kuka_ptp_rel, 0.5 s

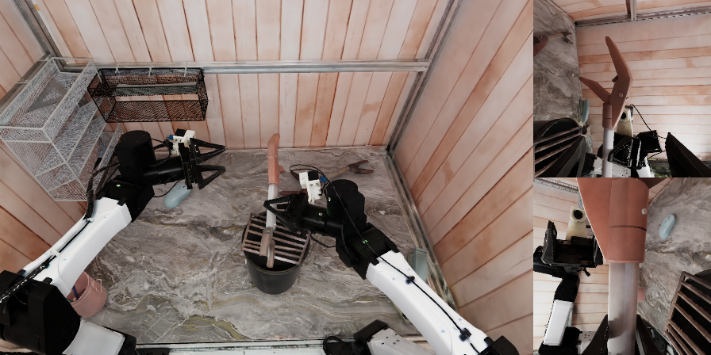R joints 26 60 51 -7 -35 69, 268 -69 305, 46 86 -23, 6 -29 -95, 22. L joints -16 86 75 2 54 -78, 370 51 361, 33 -94 -10, -4 -12 99, 72. Camera -120 -57 884, 64 -1 -77, -2 -100 -1

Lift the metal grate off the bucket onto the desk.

R: PTP_REL {A1 -14.12, A2 2.21, A3 11.93, A4 -35.83, A5 7.39, A6 -26.52}
R: GRIP(0.0)
L: PTP_REL {A1 -2.71, A2 7.34, A3 11.43, A4 -21.99, A5 4.55, A6 40.52}
L: GRIP(72.0)
